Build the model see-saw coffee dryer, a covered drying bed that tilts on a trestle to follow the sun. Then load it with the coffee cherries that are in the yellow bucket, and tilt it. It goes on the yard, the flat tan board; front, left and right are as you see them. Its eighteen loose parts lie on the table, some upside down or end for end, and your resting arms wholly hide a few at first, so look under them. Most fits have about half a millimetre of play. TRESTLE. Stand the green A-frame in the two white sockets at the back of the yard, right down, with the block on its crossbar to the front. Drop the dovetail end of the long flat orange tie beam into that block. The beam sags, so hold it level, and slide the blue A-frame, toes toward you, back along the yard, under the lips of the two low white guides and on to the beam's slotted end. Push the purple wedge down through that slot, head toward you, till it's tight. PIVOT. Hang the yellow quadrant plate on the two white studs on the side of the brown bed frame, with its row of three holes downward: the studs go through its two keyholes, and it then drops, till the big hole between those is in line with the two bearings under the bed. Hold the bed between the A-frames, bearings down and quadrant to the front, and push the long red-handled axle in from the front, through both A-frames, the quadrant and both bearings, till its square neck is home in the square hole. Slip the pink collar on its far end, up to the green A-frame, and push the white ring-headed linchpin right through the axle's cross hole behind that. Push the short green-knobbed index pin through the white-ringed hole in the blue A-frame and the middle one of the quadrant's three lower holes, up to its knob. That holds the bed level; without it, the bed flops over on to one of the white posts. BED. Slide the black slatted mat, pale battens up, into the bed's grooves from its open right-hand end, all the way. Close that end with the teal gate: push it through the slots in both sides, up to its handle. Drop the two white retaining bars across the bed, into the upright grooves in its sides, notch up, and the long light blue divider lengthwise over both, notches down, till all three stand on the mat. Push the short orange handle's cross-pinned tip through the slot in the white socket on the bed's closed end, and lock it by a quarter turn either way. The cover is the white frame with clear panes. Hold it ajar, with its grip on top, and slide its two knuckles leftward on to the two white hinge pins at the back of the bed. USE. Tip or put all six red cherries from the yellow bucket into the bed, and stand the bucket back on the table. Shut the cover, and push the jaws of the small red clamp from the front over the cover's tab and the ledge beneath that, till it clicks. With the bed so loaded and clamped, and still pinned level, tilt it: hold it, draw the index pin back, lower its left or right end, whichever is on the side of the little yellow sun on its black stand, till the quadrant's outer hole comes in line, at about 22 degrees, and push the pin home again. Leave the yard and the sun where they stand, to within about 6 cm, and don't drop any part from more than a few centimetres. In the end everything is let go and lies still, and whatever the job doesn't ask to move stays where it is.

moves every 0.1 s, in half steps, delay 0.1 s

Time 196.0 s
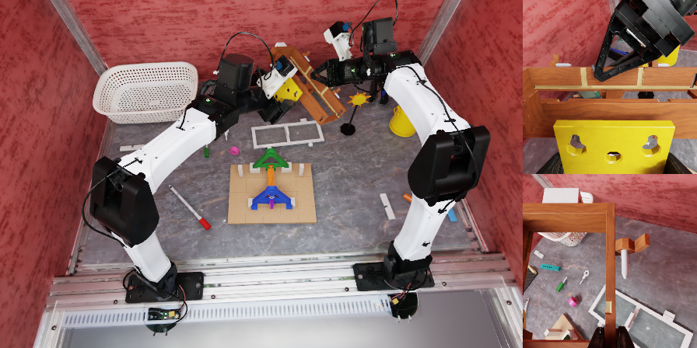C560 R528643413430554546570541559007 L510640394570542558555521419071

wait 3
L502500502
L504504504
L508506506
L510506509
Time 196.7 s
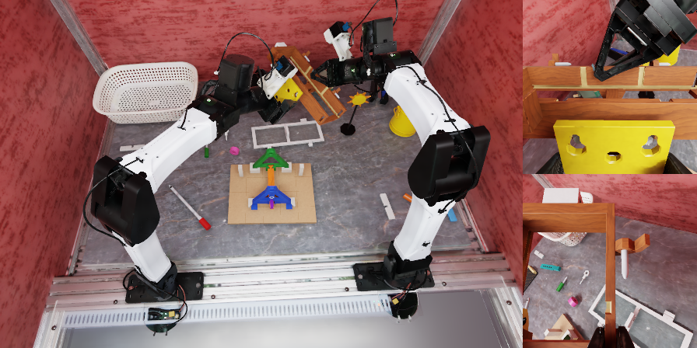C560 R528643413430554546570541559007 L510641394570542559555521419071

L510502507
L510502507
L508502506
L508502506
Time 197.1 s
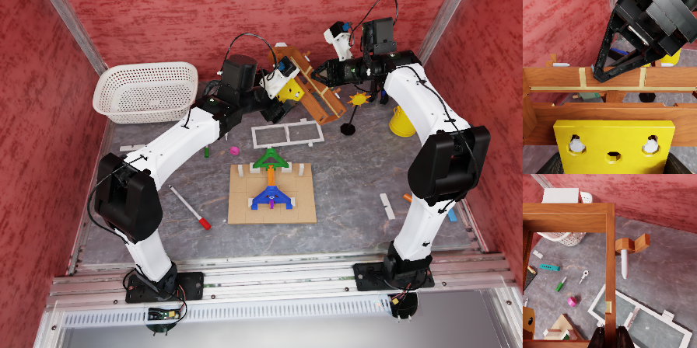C560 R528643413430554546570540559007 L511642396570542559555521419071

L506502504
L504498502
hold
hold
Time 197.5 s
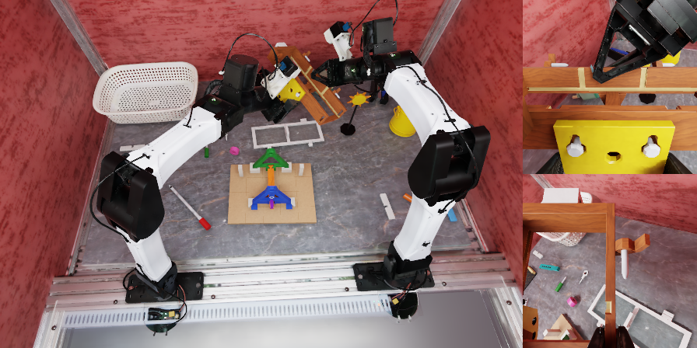C560 R528643413430554546570540559007 L512643396570542558555521419071

hold
hold
hold
hold
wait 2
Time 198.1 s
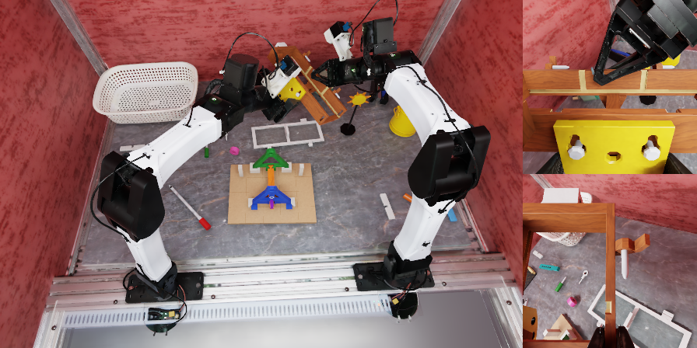C560 R528643413430554546570540559007 L512642396570541559555522419071

hold
L496506500
L494510500
L494510500
L496510498
L496510498500500500518
L496510498500500500518
L494510498500500500516
L494512498
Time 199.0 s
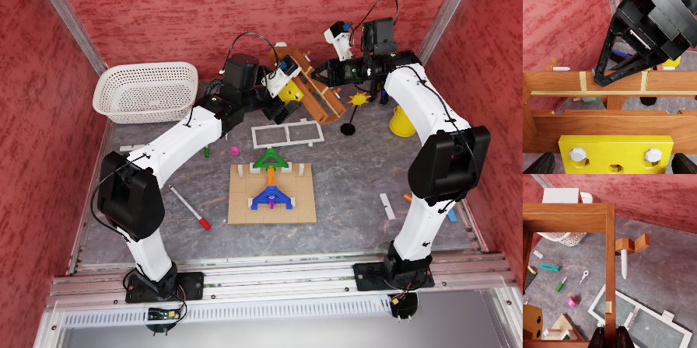C560 R528643413430554546570540559007 L512642396570541559555522420087

L494512498
L494512496
L494510496
L494506496
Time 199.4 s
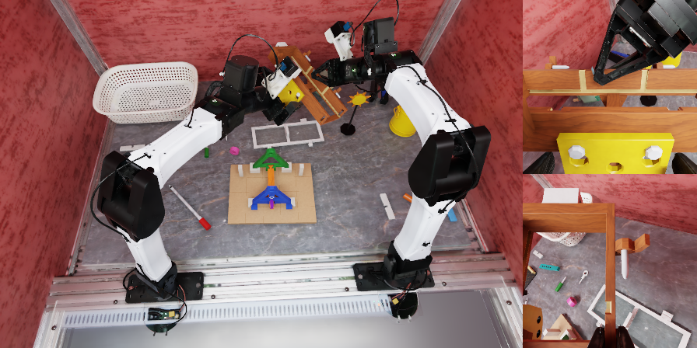C560 R528643413430554546570540559007 L512643396570540559555522419088

L496496498
L498494496
L500494496
L500494496
L498492498
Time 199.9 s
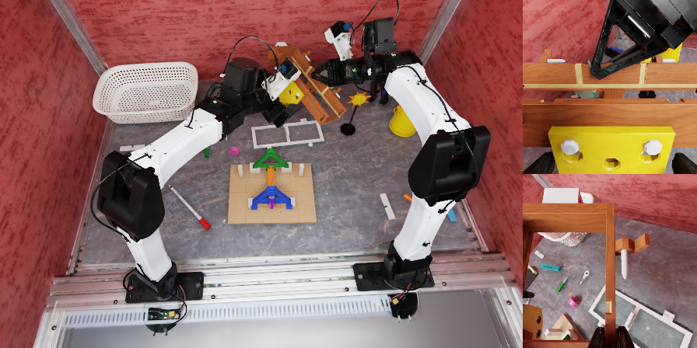C560 R528643413429554546570541559007 L512644396570542558555521419088

L498490500
L500490498
L500490498
L500488498
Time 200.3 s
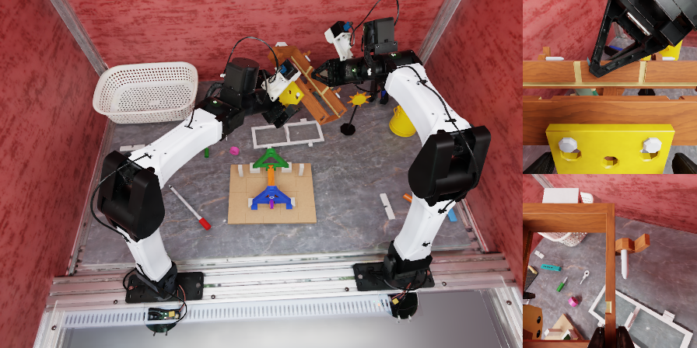C560 R528643413429554546570541559007 L512645396570542558555521419088

L500488500
L500490500
L500492500
L500494500
L502496500
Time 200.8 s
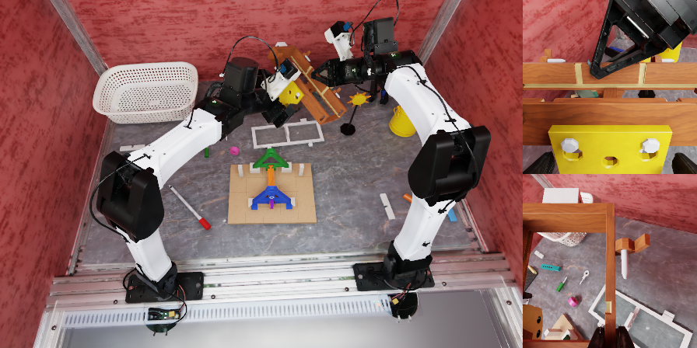C560 R528643413430554546570541559007 L512644396570542558555521419088

L502496500
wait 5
L492494496
L483492487
L477488481
L471492476
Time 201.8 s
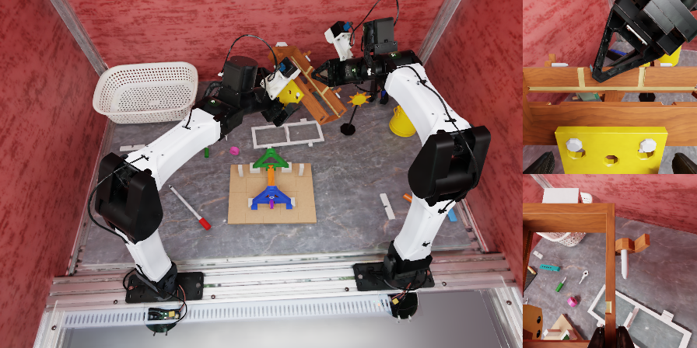C560 R528643413430554546570540559007 L512642395570541559555522419088

L464502472
L456512467492500506500
L436520464486496507500
L418522463482492507500
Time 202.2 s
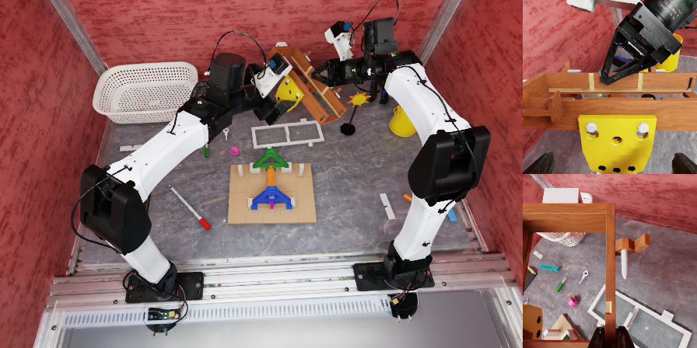C560 R528643413430554546570540559007 L506635391570537561556523421088

L391538476469484508500
L373556484457478508500
R492486494500496498493 L354580489442470507500
R485472487500492496493 L345598487430464504500
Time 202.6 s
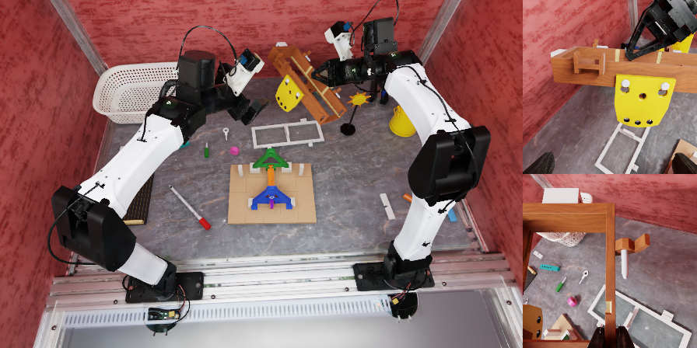C560 R528643413430554546570541559007 L487633389563543564564518425088

R466474468505482488493 L342596469424460498500
R449484455509472481493 L343582453422456491500
R432520436510460471493 L350564427423454483500
R425540421510452465493 L355552409423452479500
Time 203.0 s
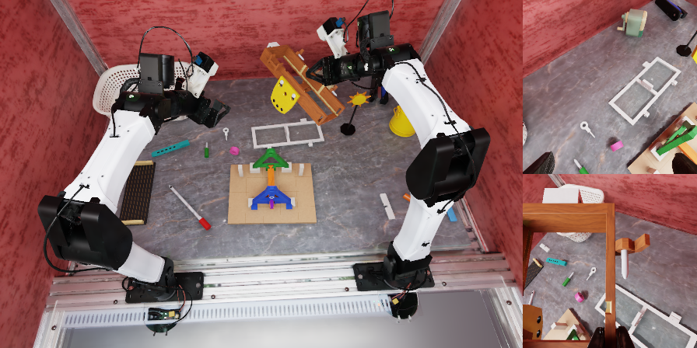C560 R524639410429555543567537564007 L463643389549561562578499438088

R423550415514444463493 L376542390425452474500
R423556413518436463493 L397536384430454472500
R429560416522432465493 L429532386436460470500
R433566420524428467493 L450526393444466471500
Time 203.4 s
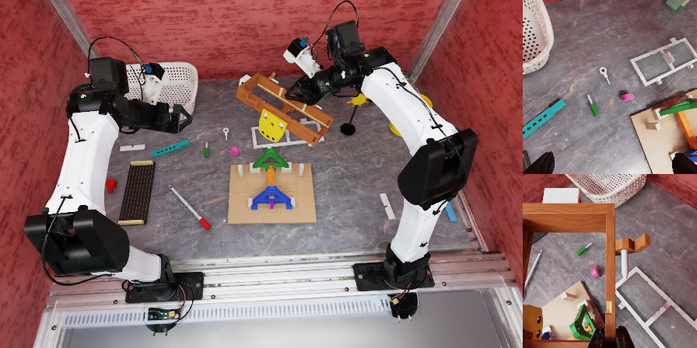C560 R508645394429566525549521585007 L436647376539576553592475469088

R442568430522430471493 L473520410454474473500
R452570439520434475493 L484516425461480476500
R463564450517444481493 L499512448473488482500
R471558454515450485493 L506512466481494487500
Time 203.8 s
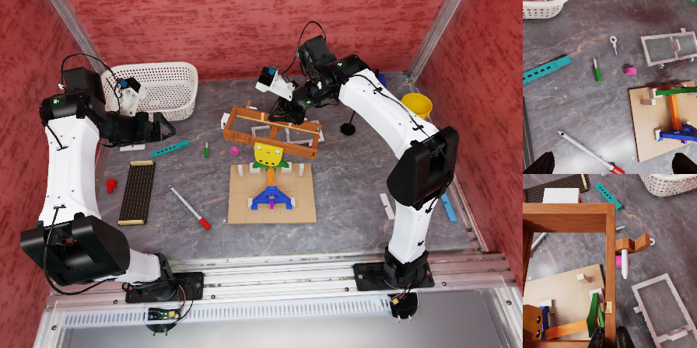C560 R497653382432573509519506598007 L429648365538581545592462489088

R482550461511464491493 L511512479485498489500
R490554463505474490493 L511512485488500491500
R500554468498484492493 L509512486488500491500
R504538474500490496493 L509512488490500491500
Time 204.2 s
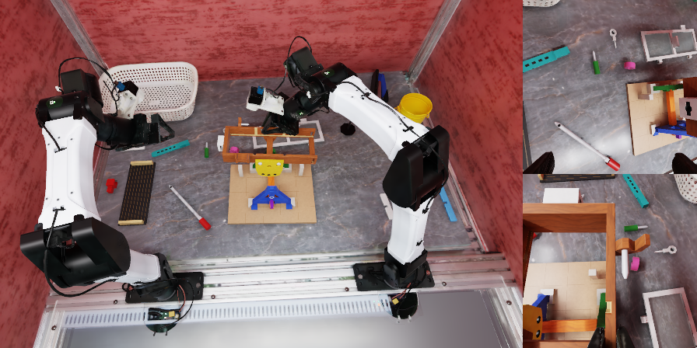C560 R494659376434575501501499600007 L429648363539581543591460491088

R503520480 L507512490490500493500
R503508480 L504510494492500496500
R501496482 L500510496494498498500
R501494482 L500510500
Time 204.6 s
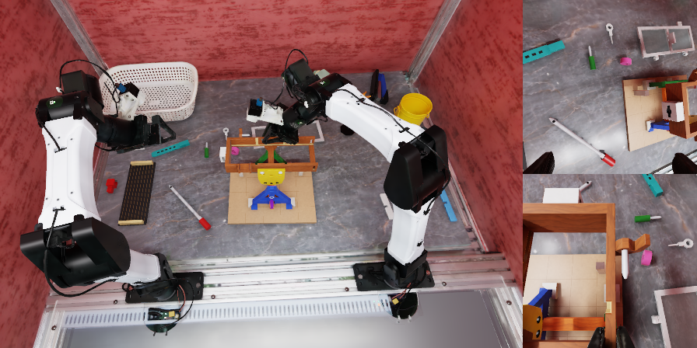C560 R494665373436577499499500600007 L430648361542581541590458492088

R501496486 L498508502
R503498490 L498508502
R502498492 L498508502
R504498492 L498506500
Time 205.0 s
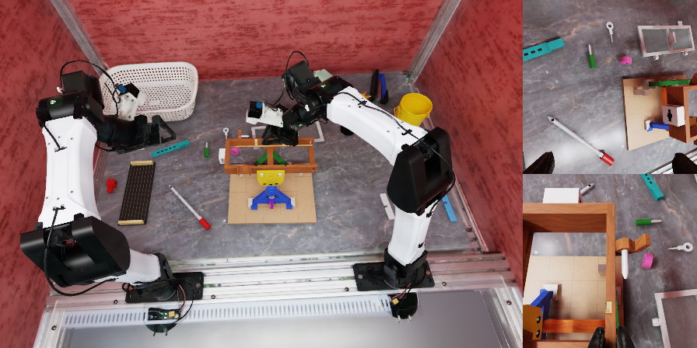C560 R494664372435576500498498600007 L430649361542581540590457493088

R505498490 L498504500
R505498490 L498504500
R505498490
R502498492
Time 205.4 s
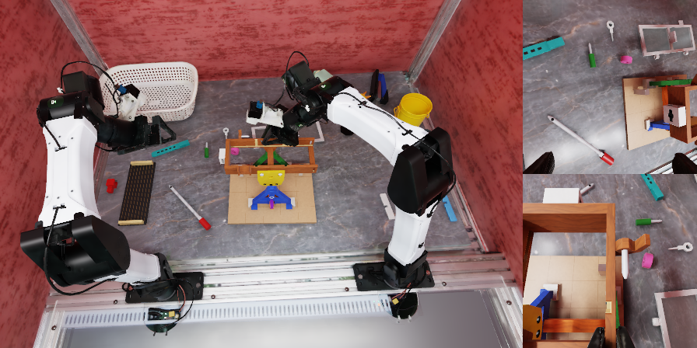C560 R494664372435576500498498600007 L430649361542582540590457493088

R502500494
R502502494
R502504496
R502502496
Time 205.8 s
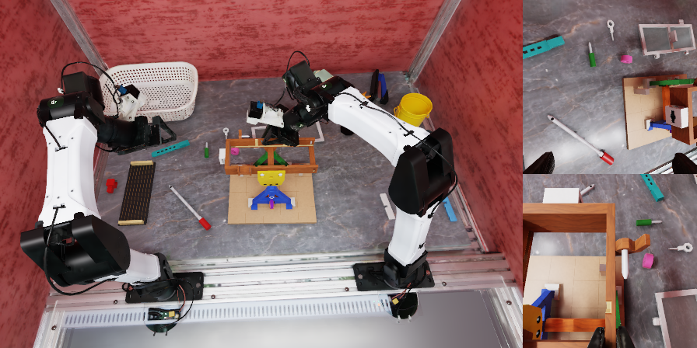C560 R494664371435576500498498600007 L430649361542582540590457494088

hold
hold
hold
hold
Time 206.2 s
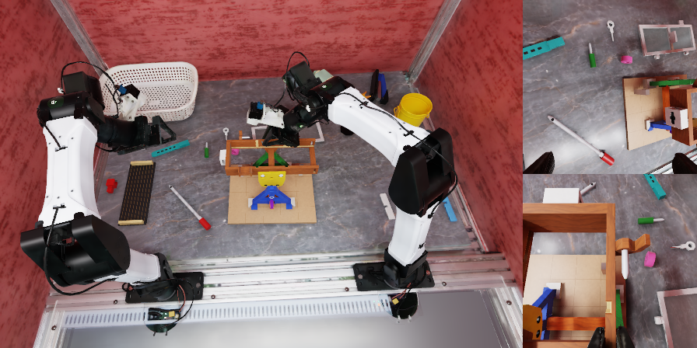C560 R494664371435576499498499600007 L430649361542582540590457493088

R500500496
R500504494
R501504490
R498504492
R496500496
R494500500
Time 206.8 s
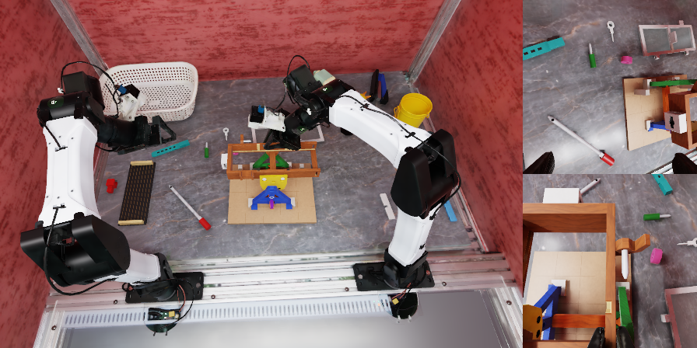C560 R495665368436577498497500600007 L430649361542582540590457493088

R494498504
R494498504
R496498504
R496498504
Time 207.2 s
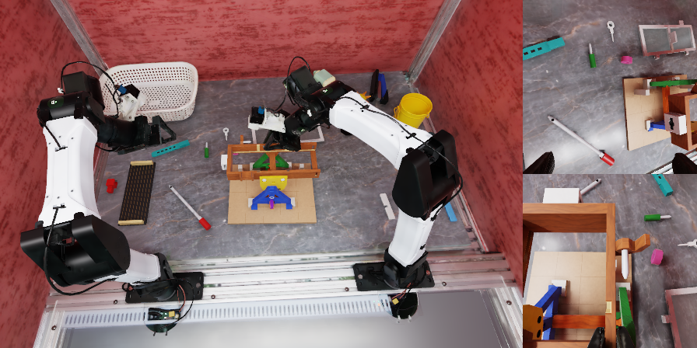C560 R495665368436576498497499600007 L430649361542582540590457493088

R496498504
R498498504
hold
hold
